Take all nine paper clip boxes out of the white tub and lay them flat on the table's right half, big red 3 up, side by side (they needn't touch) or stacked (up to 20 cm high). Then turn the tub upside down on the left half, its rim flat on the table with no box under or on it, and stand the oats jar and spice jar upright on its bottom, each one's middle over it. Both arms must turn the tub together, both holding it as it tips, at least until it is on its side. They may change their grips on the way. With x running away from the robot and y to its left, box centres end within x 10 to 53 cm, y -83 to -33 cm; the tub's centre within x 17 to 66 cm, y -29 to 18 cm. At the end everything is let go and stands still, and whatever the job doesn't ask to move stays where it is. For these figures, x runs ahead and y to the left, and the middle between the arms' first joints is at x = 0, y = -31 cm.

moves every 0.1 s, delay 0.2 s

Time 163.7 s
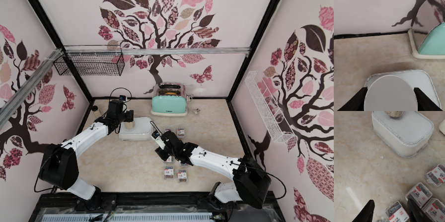C550 R483690341448573544566501575050 L441677393512562577598503482063

L533497508514514494490
L516507506510508496490
L509504504509505497490
L507505502507504497490
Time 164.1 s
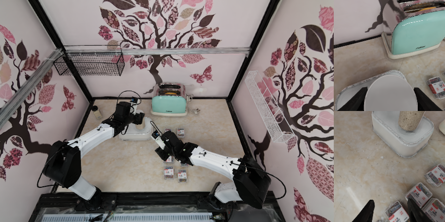C550 R483690341448573544566501575050 L455678392530558576593501463064

L507504501505504498490
L506504500503504498490
L505503498502504499490
L505503497501504499490
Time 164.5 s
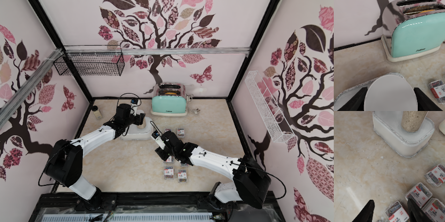C550 R483690341448573544566501575050 L456679393531554579593501463064

L505503497501504499490
L505503497501504499490
L505503497501504499490
L504503497500503500490
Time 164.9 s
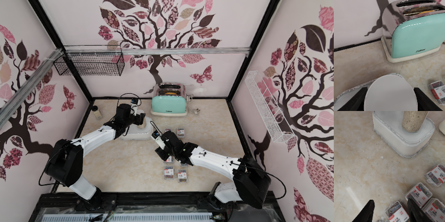C550 R483690341448573544566501575050 L456680393531553579593501462064

L503503497
L502503497
L501503497
L501503497
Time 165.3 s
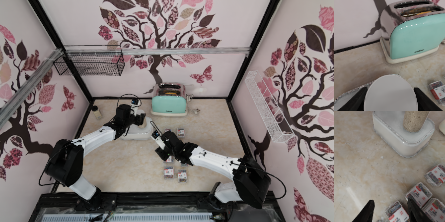C550 R483690341448573544566501575050 L457680393533551579592502461064

L501503497
L500503498
L499503498
L499503498
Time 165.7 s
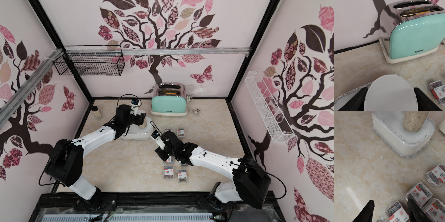C550 R483690341448573544566501575050 L457680393533551579592502460064

L499503498
L499503498
L499503498
L500503498
L499503498
L499503498499500500527
L499503498499500500527
L500500500500500500519
L501484508505499498500
L501479512508498498500
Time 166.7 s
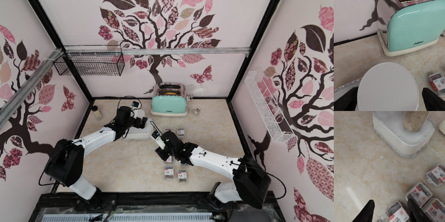C550 R483690341448573544566501575050 L456685390534557575591501458089

L502479512508498498500
L497468500507499498500
L492460488506499498500
L473453475503496499500
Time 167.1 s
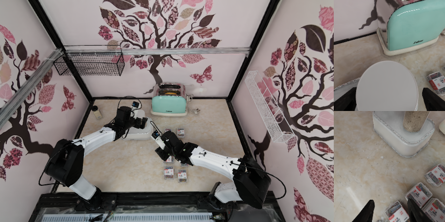C550 R483690341448573544566501575050 L457684390534557575591500458089

L457449466501494500500
L438474482497488501496
L427504500492485502500
L424528514488483503494
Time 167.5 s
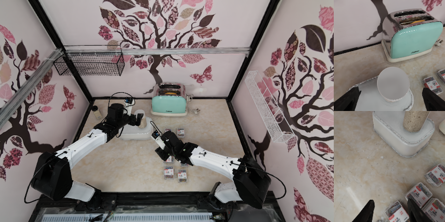C550 R483690341448573544566501575050 L449667386533549581593501462089

L425533518487483502500
L427524519489484502495
L428515521492484501500
L428512522493484501495
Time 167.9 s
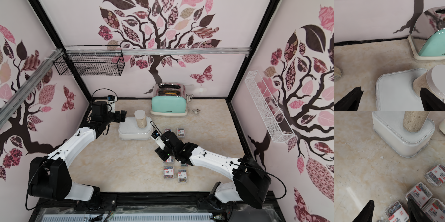C550 R483690341448573544566501575050 L424671392514556581599499484082

L428515521493483501500
L428517520492483501494
L427517520492483501500
L429519523494484502495
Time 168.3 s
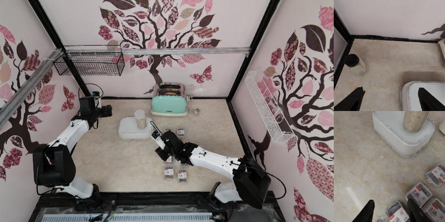C550 R483690341448573544566501575050 L399674401498561580600498504076

L432522526495484502500
L452530522495489501500
L469534519495493501500
L486524509496497501500
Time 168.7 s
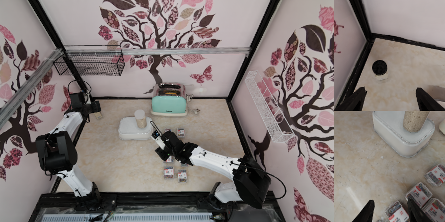C550 R483690341448573544566501575050 L378679411485564575598499521071

L492510505
L493498502
L494495502502498502500
L494496501
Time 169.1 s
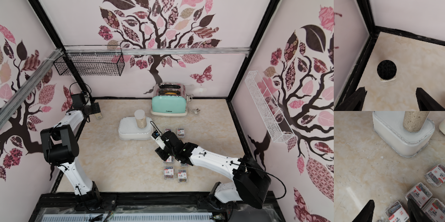C550 R483690341448573544566501575050 L374688414483568571597500523071

L494497501
L495498500
L496498500
L497499500
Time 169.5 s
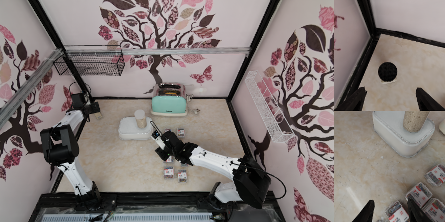C550 R483690341448573544566501575050 L373687415482567572597500524071

L498499500
hold
hold
hold
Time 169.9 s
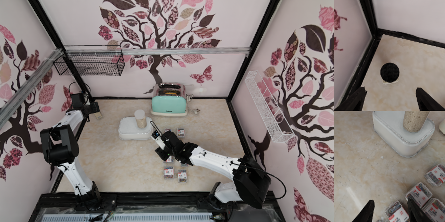C550 R483690341448573544566501575050 L372687415481566572597501525071

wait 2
L497511507
L494521515
L493529519
L494534519
L496529515
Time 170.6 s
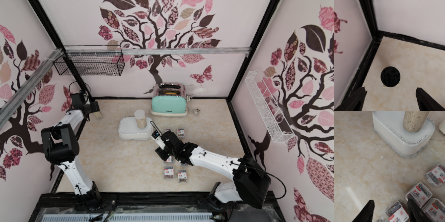C550 R483690341448573544566501575050 L371689418480565573597501526071

L496520515
L496515515
L496515515
L498514509
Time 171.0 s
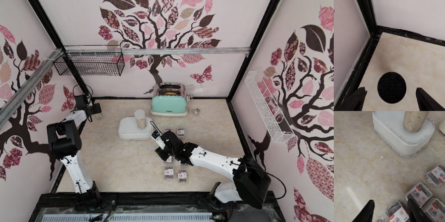C550 R483690341448573544566501575050 L369698422480567572597501526071

L500512504
L501508501
L501506500
L501506500
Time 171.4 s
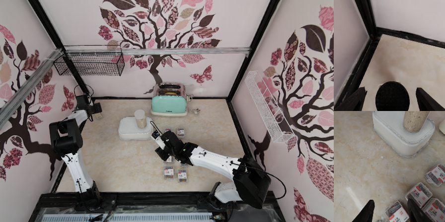C550 R483690341448573544566501575050 L368700425480566573597501526071

L501507500
L501507500
L501506499
L501504499
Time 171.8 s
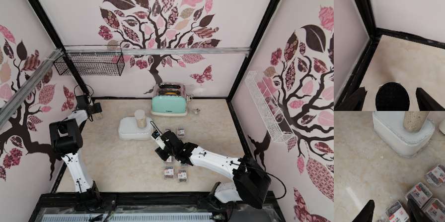C550 R483690341448573544566501575050 L368700425480566573597501526071

hold
L501501499499500500460
L501501499499500500460
L500501499500500500478
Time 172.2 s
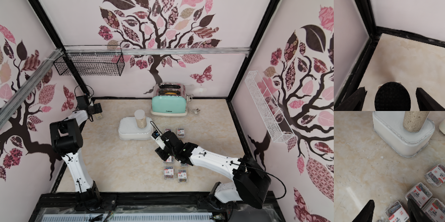C550 R483690341448573544566501575050 L368701425480566572597501526062

L501501499499500500489
L501501499499500500489
L501501499499500500489
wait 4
L505486496
L509471493
L524450483
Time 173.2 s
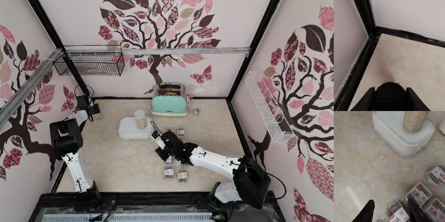C550 R483690341448573544566501575050 L368701425480566572597501525043

L537429474501501500490
L558421471505508500490
L571420471510513501490
L576438469509517500490
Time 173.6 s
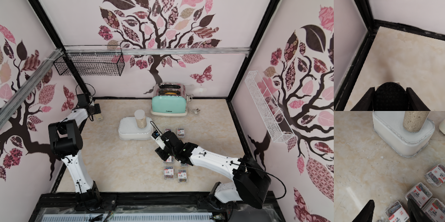C550 R483690341448573544566501575050 L375696420482572567597502524043

L578457466506518499490
L577467465504519499490
L578468464504520499490
L578463467508520499490
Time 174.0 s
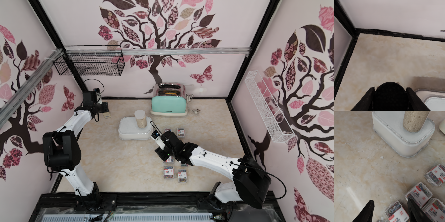C550 R483690341448573544566501575050 L399681409493569572600502508043

L578458471511520498490
L563478480511516498490
L548501488509513498490
L526515495507507498490
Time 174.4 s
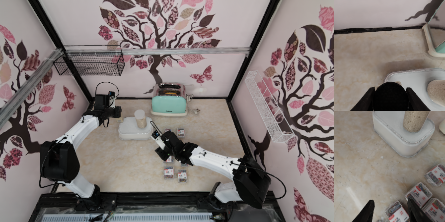C550 R483690341448573544566501575050 L424676397509569572599502486043

L510514501507503498490
L504504506508501498490
L504504506507501498490
L503504504505501498490
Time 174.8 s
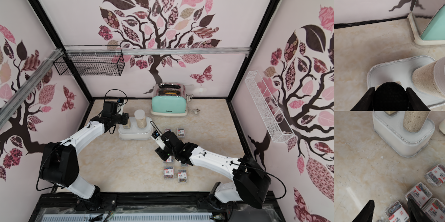C550 R483690341448573544566501575050 L432684392515570570598501478043

L503504502503501499490
L503503500
L502504500
L502504500
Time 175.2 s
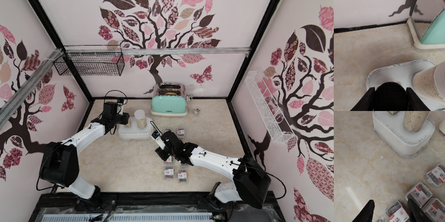C550 R483690341448573544566501575050 L433684393516567573598501478043

L502504500
L502503499
L501503499
L500503498
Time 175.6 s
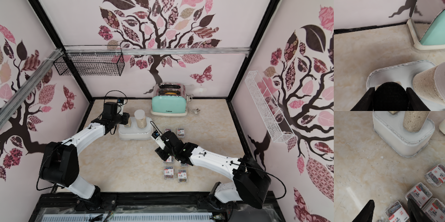C550 R483690341448573544566501575050 L433684394516566573597501478043

L500503498
L500503498
L500503498
L500503498
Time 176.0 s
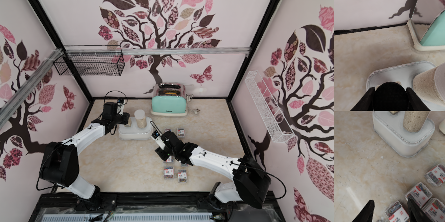C550 R483690341448573544566501575050 L433684394516565574597501478043

L500503498499500500528
L500503498499500500528
L500502498499500500520
L500496501
